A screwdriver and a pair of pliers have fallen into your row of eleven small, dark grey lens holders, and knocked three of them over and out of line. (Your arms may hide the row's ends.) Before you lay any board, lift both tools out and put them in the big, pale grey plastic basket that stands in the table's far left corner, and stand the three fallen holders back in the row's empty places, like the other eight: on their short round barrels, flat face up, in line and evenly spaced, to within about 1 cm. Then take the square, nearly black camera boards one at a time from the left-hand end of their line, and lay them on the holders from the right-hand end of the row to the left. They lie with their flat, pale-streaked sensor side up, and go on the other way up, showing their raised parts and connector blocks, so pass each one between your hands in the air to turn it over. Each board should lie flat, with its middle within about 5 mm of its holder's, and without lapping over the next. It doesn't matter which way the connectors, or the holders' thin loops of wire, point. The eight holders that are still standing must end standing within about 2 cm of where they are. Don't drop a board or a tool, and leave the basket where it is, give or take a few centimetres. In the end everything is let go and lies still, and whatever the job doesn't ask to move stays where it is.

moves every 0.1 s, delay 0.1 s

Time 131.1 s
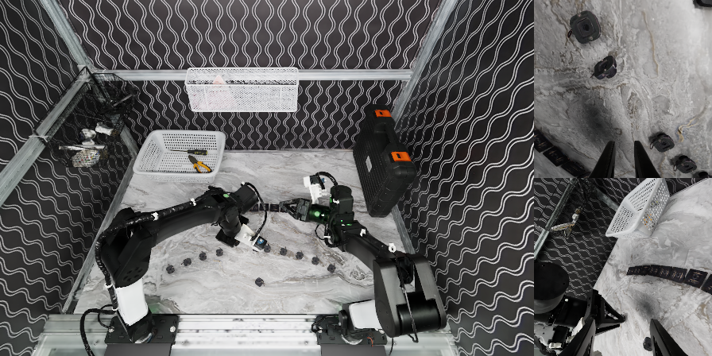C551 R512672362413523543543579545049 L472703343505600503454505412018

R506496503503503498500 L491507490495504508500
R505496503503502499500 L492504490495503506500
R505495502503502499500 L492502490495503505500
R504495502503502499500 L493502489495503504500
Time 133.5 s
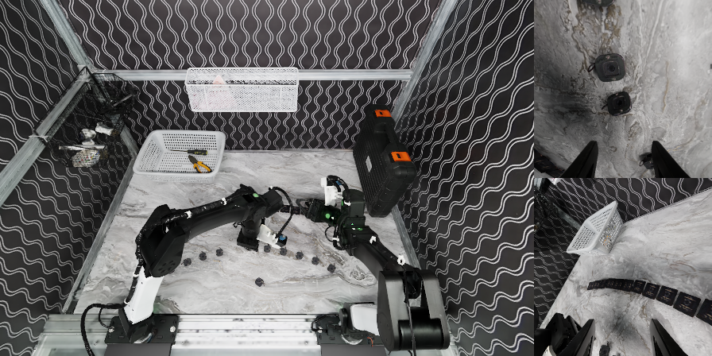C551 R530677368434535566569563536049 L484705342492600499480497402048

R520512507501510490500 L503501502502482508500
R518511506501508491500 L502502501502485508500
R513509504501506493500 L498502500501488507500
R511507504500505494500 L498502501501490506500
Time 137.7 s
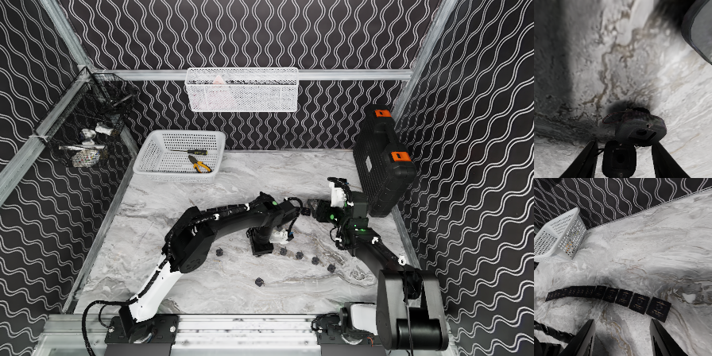C551 R540683371452543576583550525049 L488717341481598494524499403048

L501496502
L501496502
L501496501
L502496501
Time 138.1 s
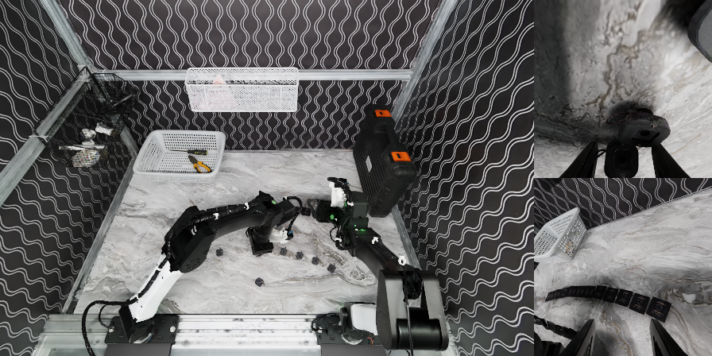C551 R540683371452543576583550525050 L488717341482598494525498403048

L502496501
L501496501
L501496501
L502496501
L502496501
L501497501
L500498500
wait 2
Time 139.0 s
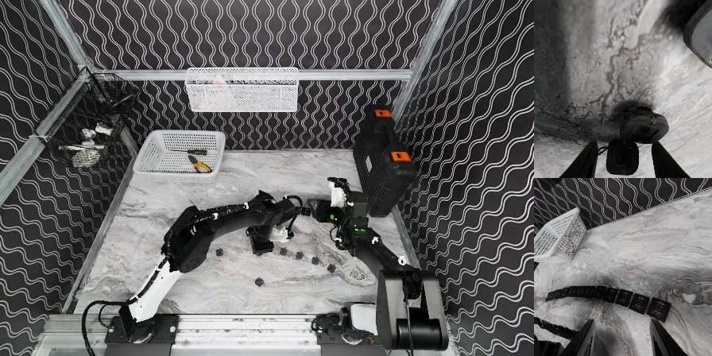C551 R540682371452543576583550525050 L489716342483598494525499403048

hold
hold
hold
L499501499500500501469
L499501499500500501469
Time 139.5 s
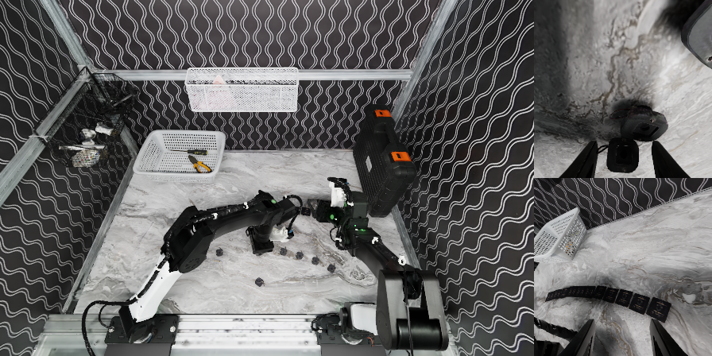C551 R540682371452543576583550525050 L489716342483598494525499403036

L499501500500500501481
L499501499500500501493
L499501499500500501493
L499501500500500501493
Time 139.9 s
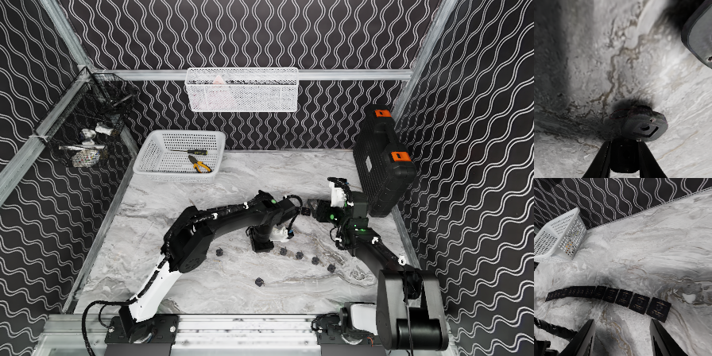C551 R540682371452543576583550525050 L489716342483598494525499403025

L499494500
L500488499
L500476500500500499490
L501468500
L501470500502500491490
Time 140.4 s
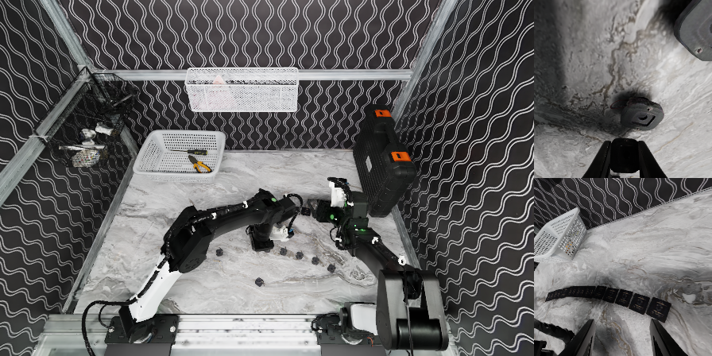C551 R540682371452543576583550525050 L488712342482598494525499403025

L500475500504501484490
L498485499504502478504
L500492503505502475500
L506500507506503472490
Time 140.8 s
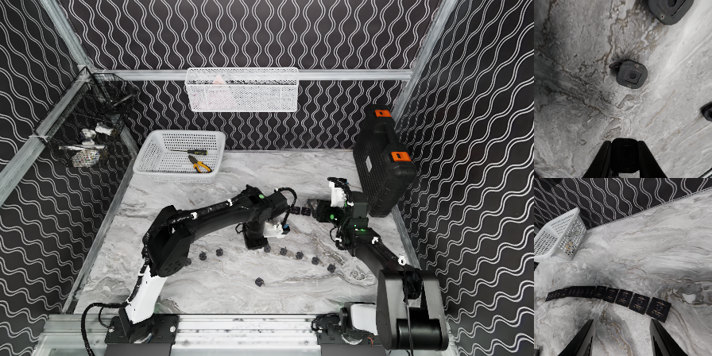C551 R540682371452543576583550525050 L484704339496600497525498403025

L509503508507503470490
L512502508508504468490
L513499509509505467504
L515496511509505465500
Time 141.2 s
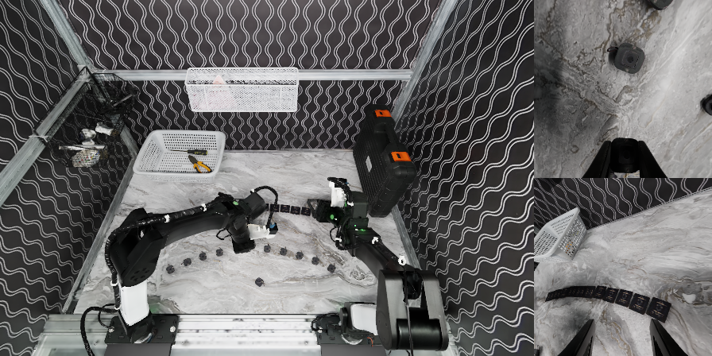C551 R540682371452543576583550525050 L480707338519598501525496403025

L515495511510505465490
L515494511510505465490
L515493510511506465490
L518490510509506473504
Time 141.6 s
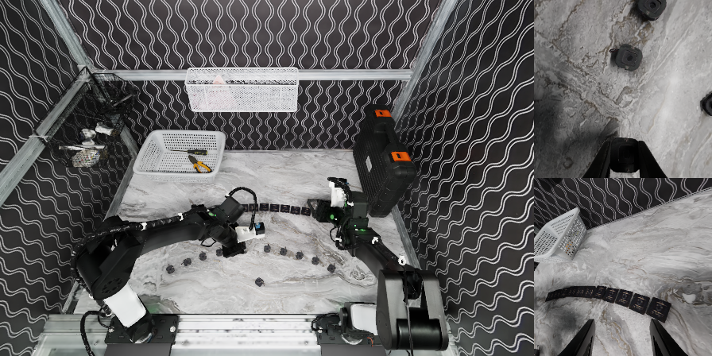C551 R540682371452543576583550525050 L478709338545589505523494403025

L517488511510506473500
L516486510511506471490
L511489507509505476490
L510489506509505477490
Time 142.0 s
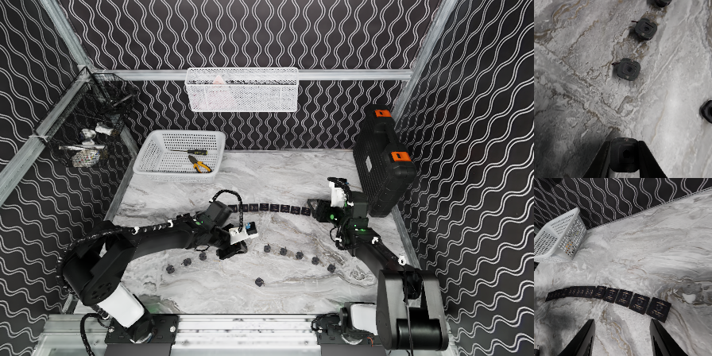C551 R540682371452543576583550525050 L478710338561579508522493403025

L513485508510505476504
L511487506509504480500
L510487506507504485490
L512484507507504489490
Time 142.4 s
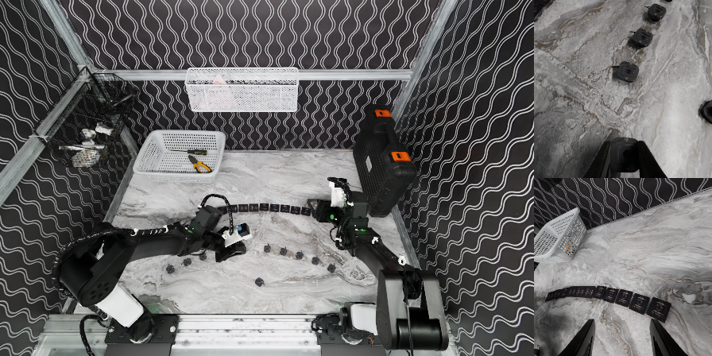C551 R540682371452543576583550525050 L479709338571569510519495402025

L510487506506503491490
L508490505505502493504
L507491505504502494500
L505493504503502495490
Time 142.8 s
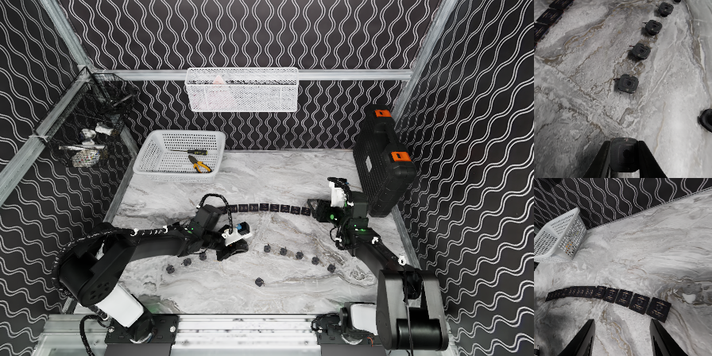C551 R540682371452543576583550525050 L481707339575565511518497402025

L503496502502501497490
L501499501
L500501500501501500504
L500502499
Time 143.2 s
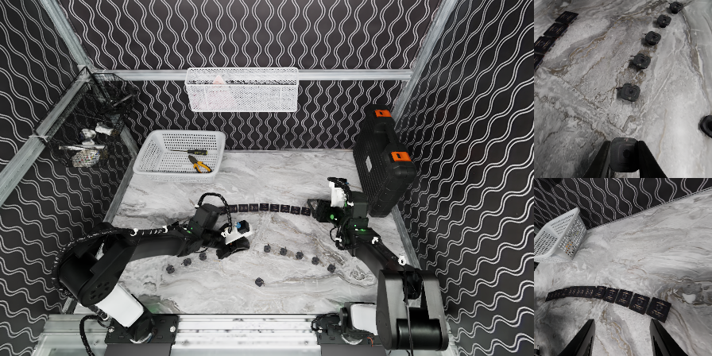C551 R540682371452543576583550525050 L481706340577563512517498401025

L500502499500500501490
L499502500
L499502500
L499502500500500501504
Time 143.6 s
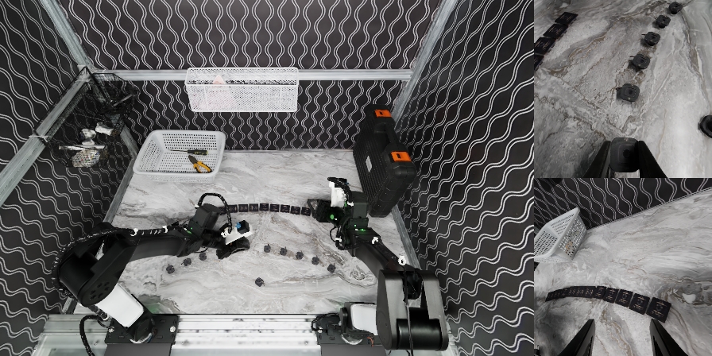C551 R540682371452543576583550525050 L481705340577562512516498401025

hold
L500502500499500501490
hold
hold
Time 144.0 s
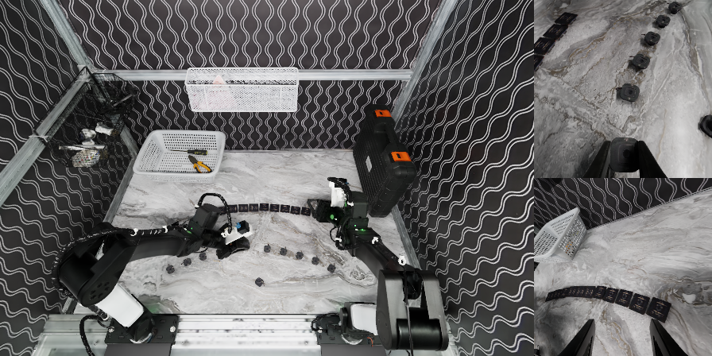C551 R540682371452543576583550525050 L481705340577562512516498401025

L499502500499500501504
hold
L500501500500500501490
hold
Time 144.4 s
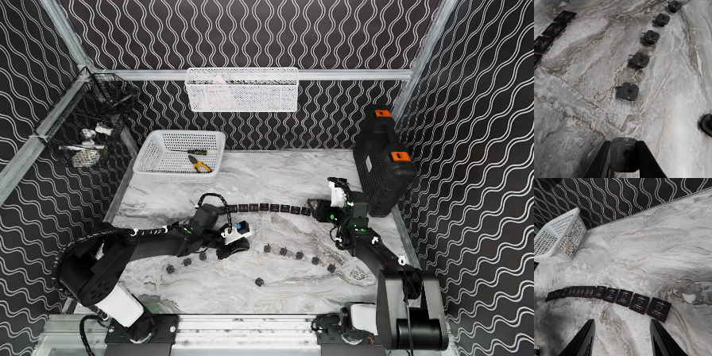C551 R540682371452543576583550525050 L481706340577563511516498401025

L500500501500500500504
hold
L506501507503499498490
L511501513506498496490
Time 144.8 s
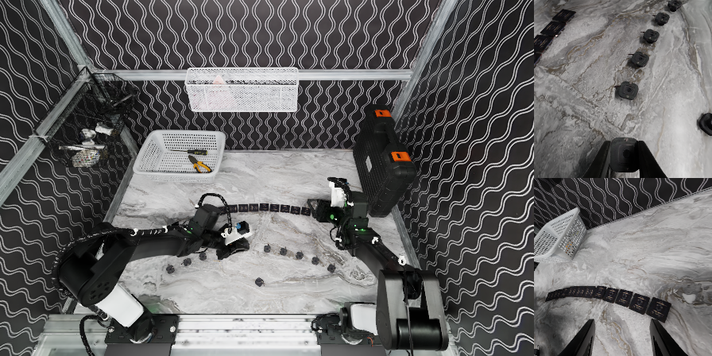C551 R540682371452543576583550525050 L481706340577563511516498401025

L513507512505498497504
L512509508503499498500
L511509504502499498490
L510507503501499498490
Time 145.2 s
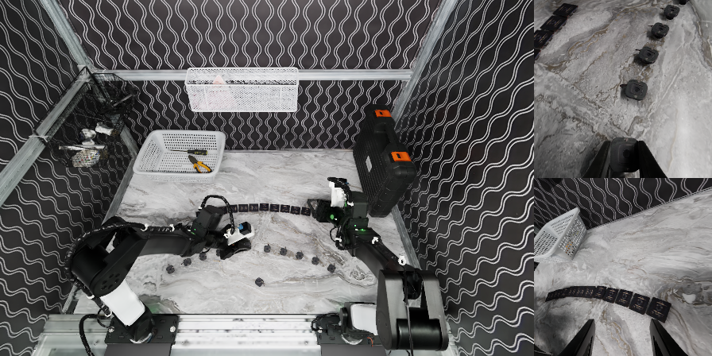C551 R540682371452543576583550525050 L483711342576564512517499401025

L509504502501499498504
L507504502
L507504501500500499490
L506503501
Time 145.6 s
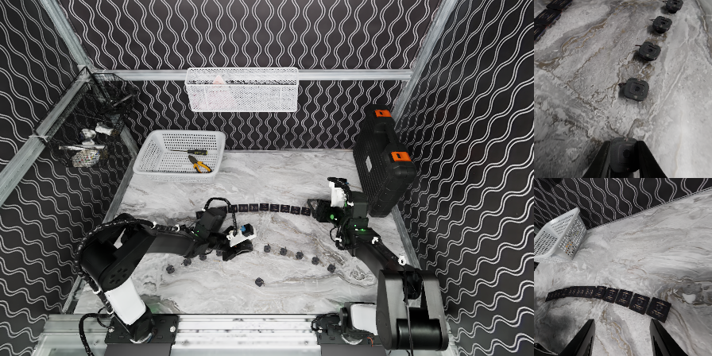C551 R540682371452543576583550525050 L484714342576564512517499401025

L505503499500500499504
L505502499
L505502499500500499490
L504502499
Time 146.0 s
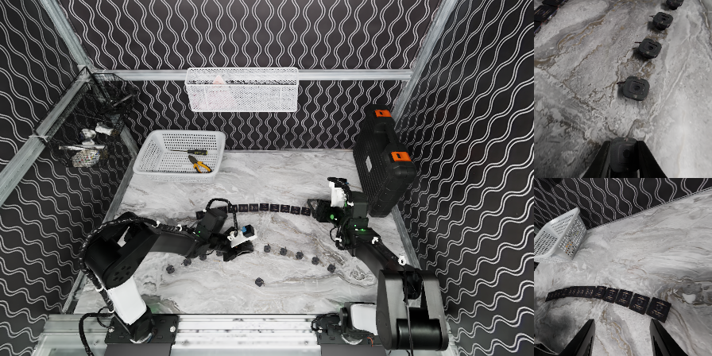C551 R540682371452543576583550525050 L484715342576564512516499401025

L502502498499499500504
L502502498
L502502498499499500490
L502502498
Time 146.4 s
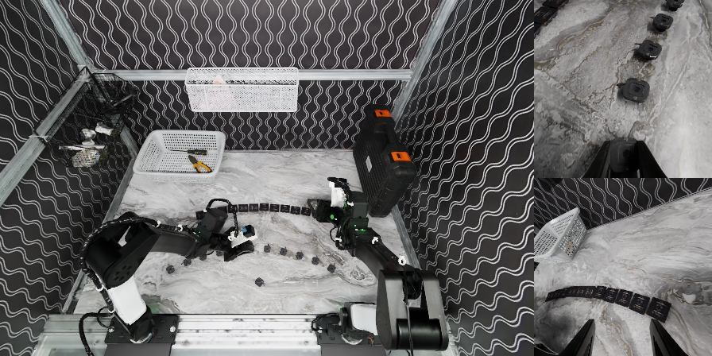C551 R540682371452543576583550525050 L485715342576563512516499401025

L501502499500499500504
hold
L499502499500500500490
L498502499
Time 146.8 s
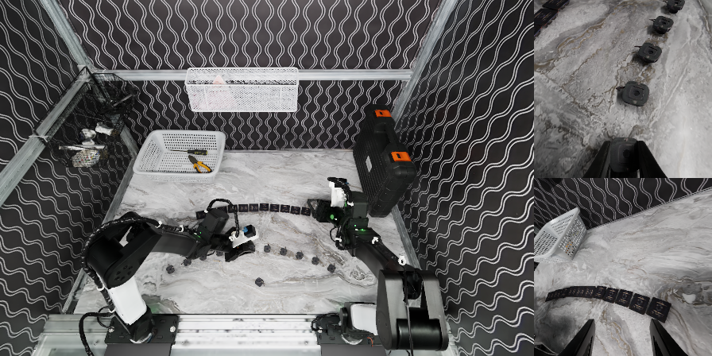C551 R540682371452543576583550525050 L486715342577563512517499401025

L498502498499500500504
L498502498
L498502498499500501490
L498502498
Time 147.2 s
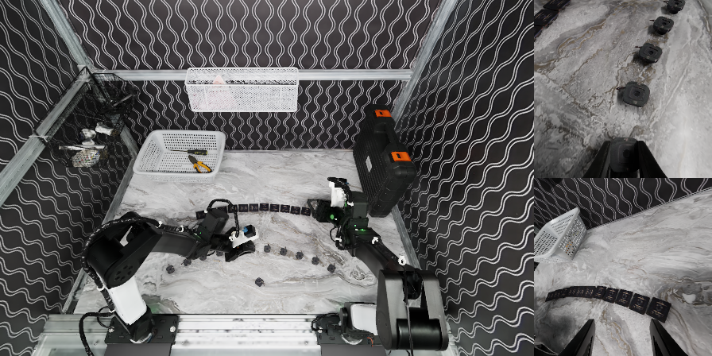C551 R540682371452543576583550525050 L486715342577563513517499401025

L498502498499500501504
L498502498
L498502498499500501490
L498502498
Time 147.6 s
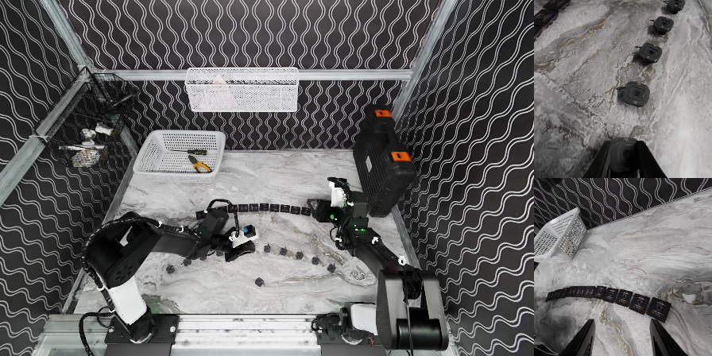C551 R540682371452543576583550525050 L486715342577563513517499401025

L498502498499500501504
L498501498
L499501498499500501490
L498502498
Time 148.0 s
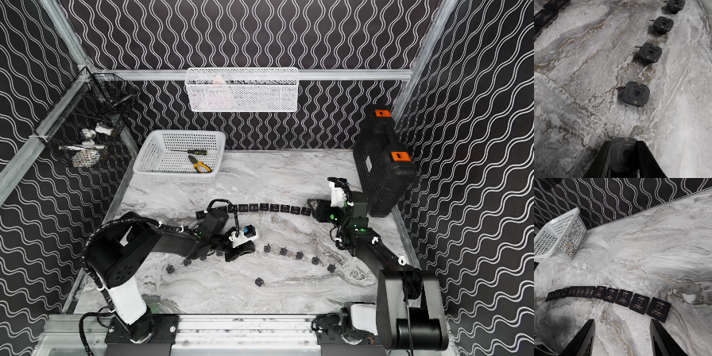C551 R540682371452543576583550525050 L486715342577563513517499401025

L498501498499500501504
L498501498
L499501498499500501490
L499501498499500501528
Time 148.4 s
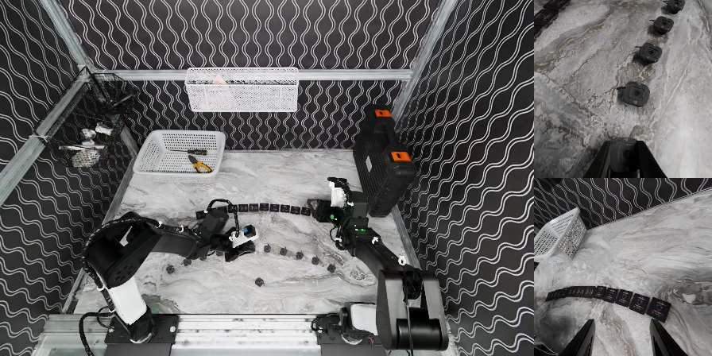C551 R540682371452543576583550525050 L486715342577563513517499401025

L498501499499500501528
L500500500500500500520
L503495505503500498500
L504495505503500498500
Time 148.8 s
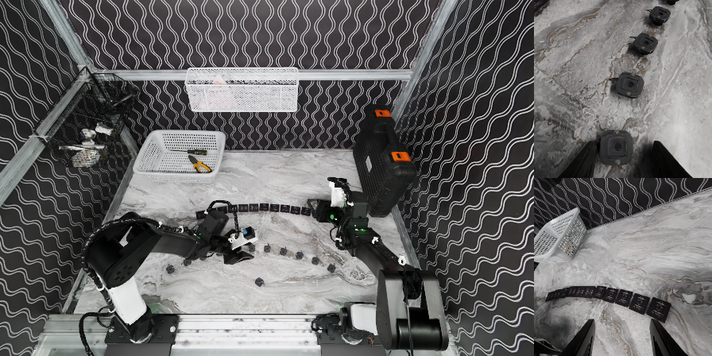C551 R540682371452543576583550525050 L484717340575565510517496402051

L503495505503500498500
L501489505503500498500
L498483504503500498500
L494475502503503500500
L491467502504505502500
L491466500506510507500
L494467498506514511500
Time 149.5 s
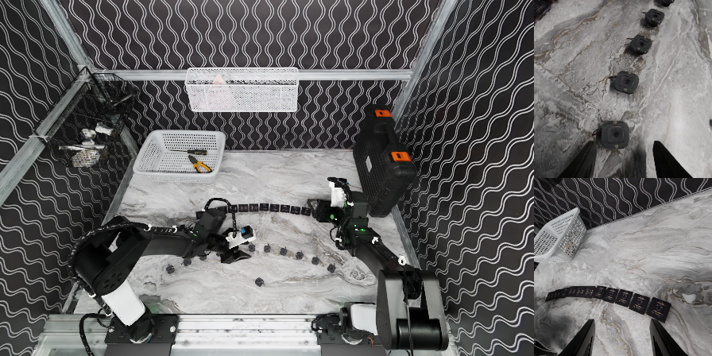C551 R540682371452543576583550525050 L482710339573568509514498401051

L499474489507518515500
L501483479506520518500
L504489471505521520500
L506491469505521520500
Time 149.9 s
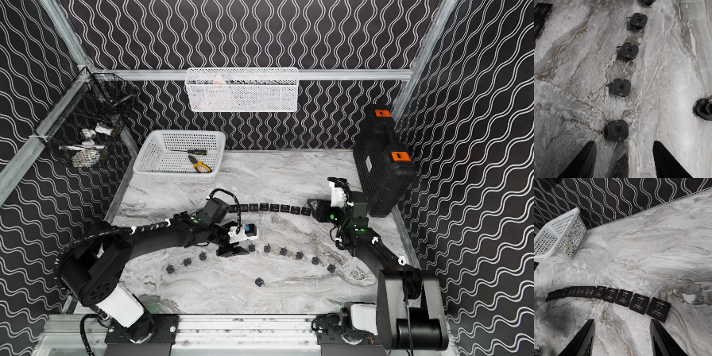C551 R540682371452543576583550525050 L483704336563578502496505400051

L506490473506520520500
L506492475507519520500
L506495475507519521500
L505499475506518522500
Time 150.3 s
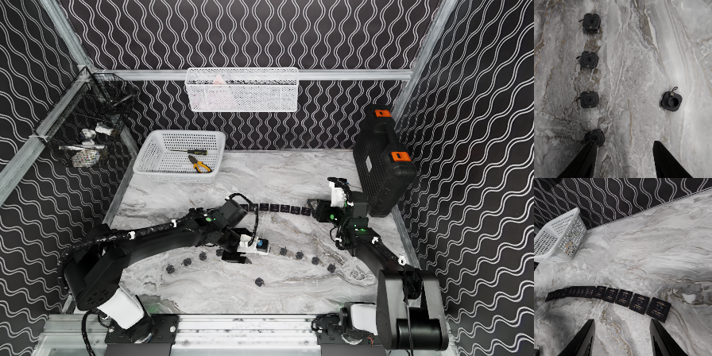C551 R540682371452543576583550525050 L487700327547588496474510404051

L505501476505518522500
L504501477505518522500
L505502477506518521500
L504503478505517520500
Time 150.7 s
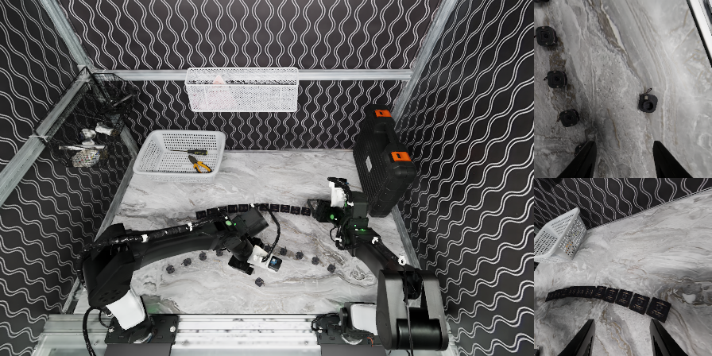C551 R540682371452543576583550525050 L491700319527596495454508411051

L501503484504512516500
L498507491503511514500
L497509495503510513500
L499510497503510512500
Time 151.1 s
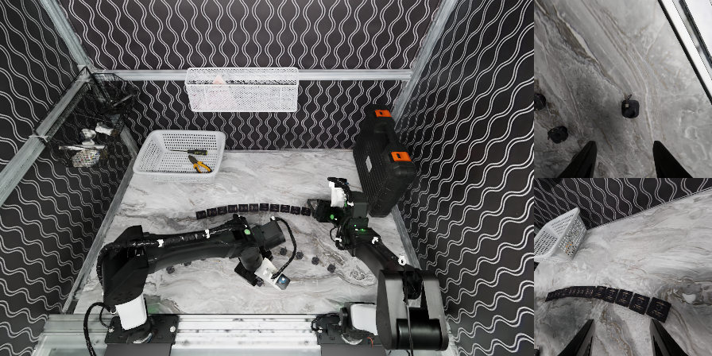C551 R540682371452543576583550525050 L491701315511599496442503418051

L500509498503508510500
L501508497502507507500
L500507499501506506500
L501508500501505505500
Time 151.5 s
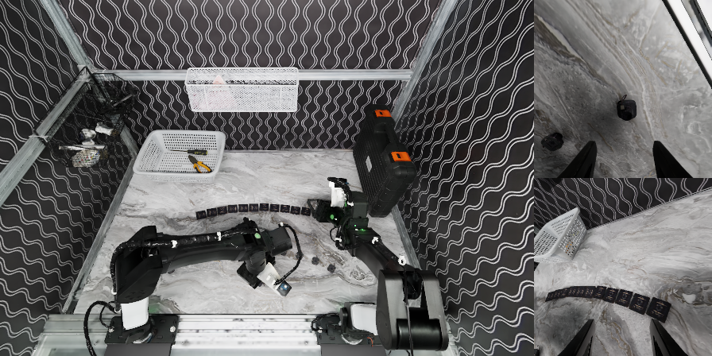C551 R540682371452543576583550525050 L491704314502600498437500423051

L502508500501505505500
L502506499500504503500
L503503499500503502500
L503500500
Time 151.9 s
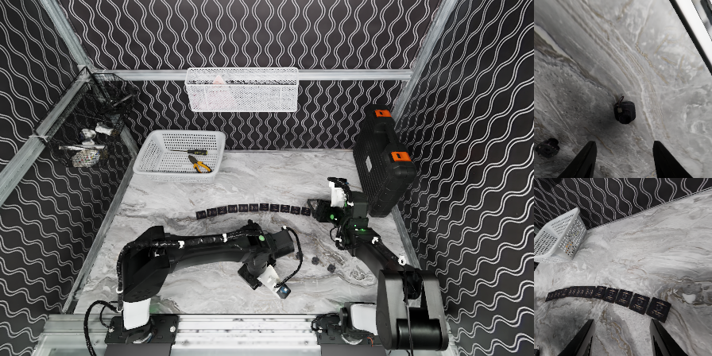C551 R540682371452543576583550525050 L491707314499600500434499425051

L503500500
L503500499
L504500499
L503500499
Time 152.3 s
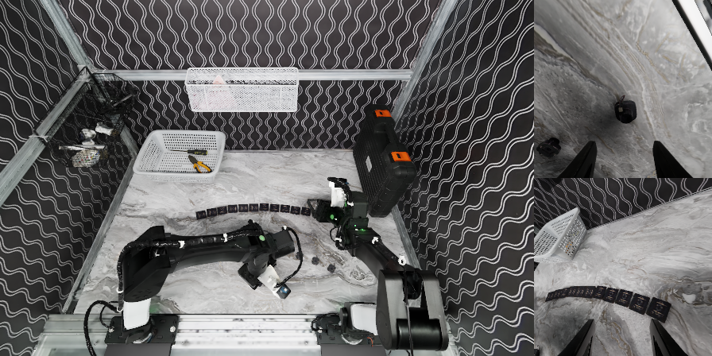C551 R540682371452543576583550525050 L491706315498600500434499425051

L502500498
hold
hold
hold
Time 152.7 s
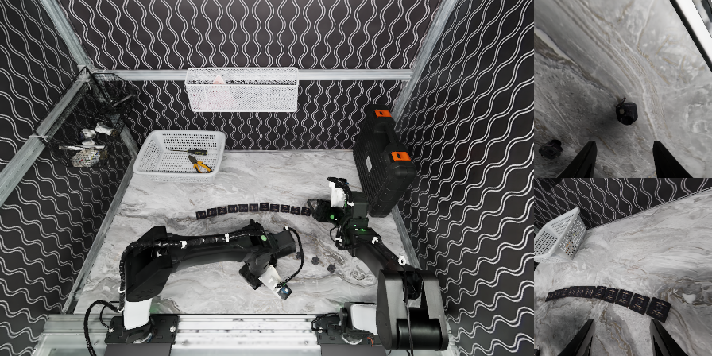C551 R540682371452543576583550525050 L491706315498600500433498426051

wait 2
L508506502500492496500
L515512503501485494500
L514511503501486494500
L508516501500488497500
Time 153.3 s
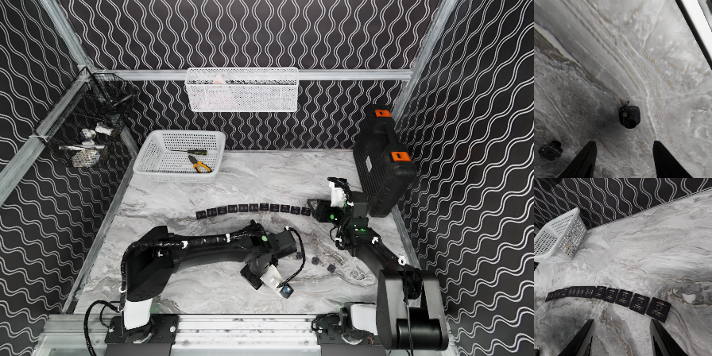C551 R540682371452543576583550525050 L494708315500600500439500421051

L500518498499492499500
L496520496499494501500
L494519495499495501500
L496516496499496501500
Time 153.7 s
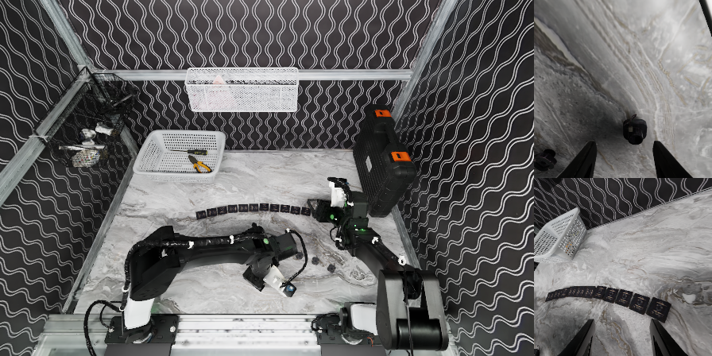C551 R540682371452543576583550525050 L494712315500600500443500418051

L497514497499497501500
L496513498
L496512498
L494511497
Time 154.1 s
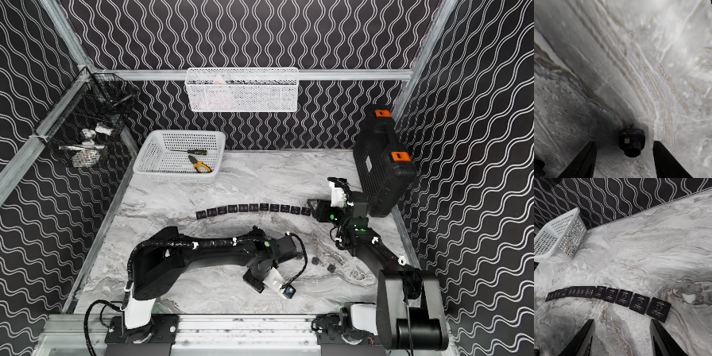C551 R540682371452543576583550525050 L493715314499600499443499418051

L493510497499498501500
L493509497
L495506497
L496505498
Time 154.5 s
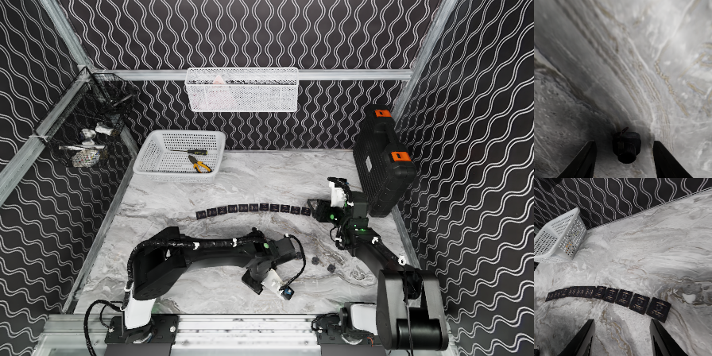C551 R540682371452543576583550525050 L492716314498600499443498418051

L496505498
L497505498
L497505498
L498503499
L499502499
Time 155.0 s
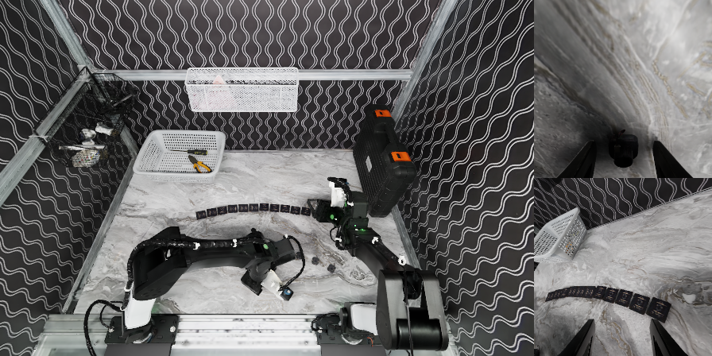C551 R540682371452543576583550525050 L491717313497600499444497417051

hold
hold
hold
hold
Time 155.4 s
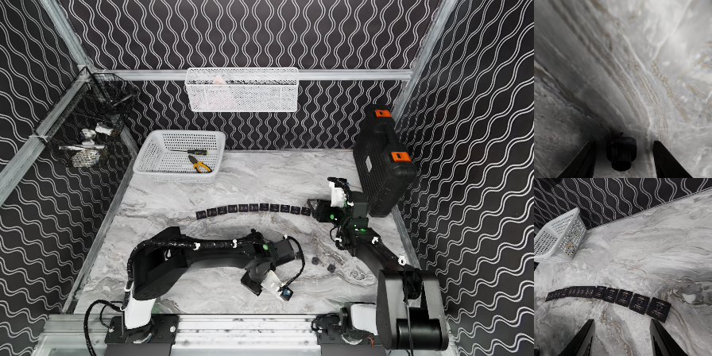C551 R540682371452543576583550525050 L491717313498600498445497417051

L500499500500500500466
L500499501500500500466
L500499500500500500480
hold
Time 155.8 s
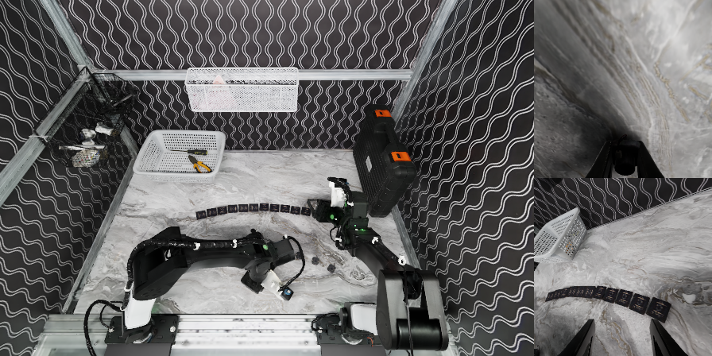C551 R540682371452543576583550525050 L491717313498600499445498417022

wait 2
R497499498500499501500 L500492501500500500506
R494497497500498502500 L500486501
R490496496500496504500 L500475500500499498500
R488494494500495506500 L502464501500499495500
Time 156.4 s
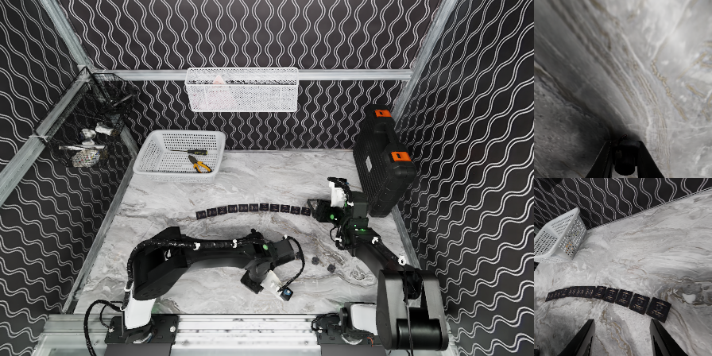C551 R539682371451543576583550525050 L490717313496600498445496417022

R483491492500492508500 L504455503499497487500
R479488491500491509500 L505451505499495480500
R475486489500489510505 L501454511498492475500
R473484488500488511505 L496462516497491474500
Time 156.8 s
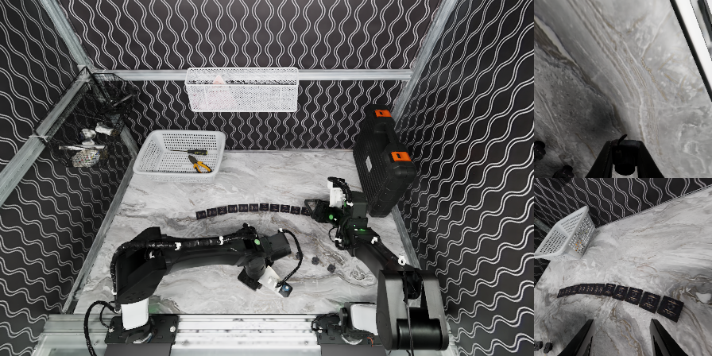C551 R535681370444541572578556529051 L490705313511599497448503415022

R473481488500488512506 L497468521497491473500
R473480488500487512500 L501469522498492472500
R473478488500487512500 L503468523499493471500
R473477489501487512500 L504466524500495469500
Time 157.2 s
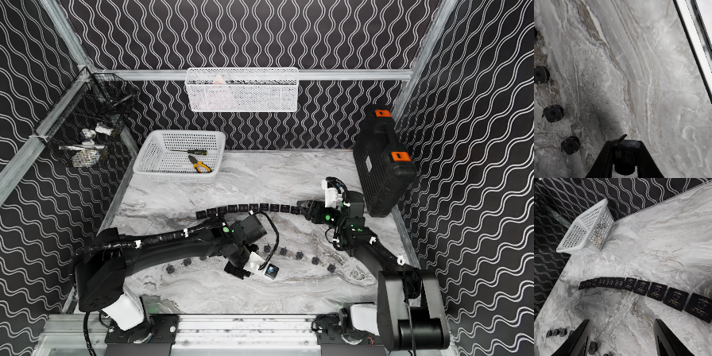C551 R528679367433536564568564535057 L486698318533594495461509408022

R473478489500487512500 L504465525501496468500
R473479488500486512500 L503464526502497468500
R474480489499486511500 L503462526504498467500
R474482489499486511500 L503460527505499467500
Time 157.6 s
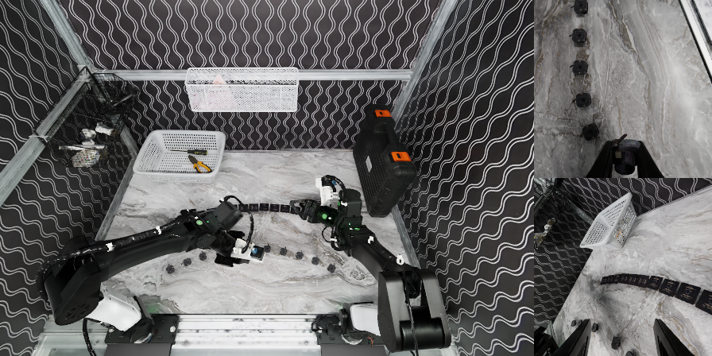C551 R521674364422529556557571542057 L483692326556583498473516405022

R474484489498486511500 L502459527506500467500
R474485488497486510500 L502457528508500467500
R475484488497486510500 L501456528509501466500
R475483488498485510500 L499454528510502466500
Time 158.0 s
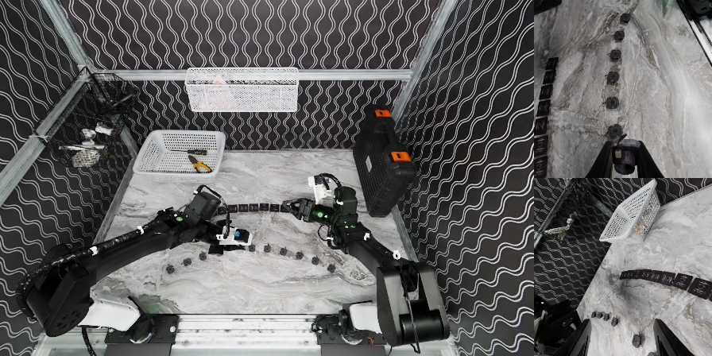C551 R514671362414523545545577546057 L480685334576565503485522404022

R475483488498485510500 L498451530512503466500
R475484488497485509500 L497449531513503467500
R475484488497485509500 L497448530514505467500
R476484489497485509500 L497450530514506469500
